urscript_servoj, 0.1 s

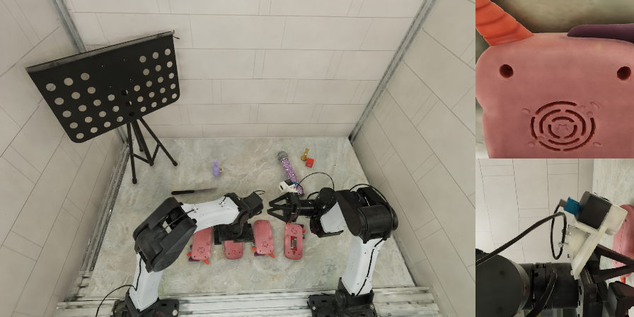R joints 7 116 32 89 -82 96, 292 -101 137, 0 100 -2, -3 -2 -100, 51. L joints -50 114 75 -52 -1 -56, 221 36 26, -2 2 -100, 9 -100 -3, 80. Camera -106 53 902, 63 -4 -78, -3 -100 3
servoj([0.1163, 2.0202, 0.5535, 1.5449, -1.4392, 1.6723]) # right
rq_move(104) # right
servoj([-0.8756, 1.9944, 1.3010, -0.9087, -0.0123, -0.9801]) # left
rq_move(18) # left

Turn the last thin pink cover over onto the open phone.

rq_move(103) # right
servoj([-0.8763, 1.9228, 1.3786, -1.0295, -0.0079, -0.9905]) # left
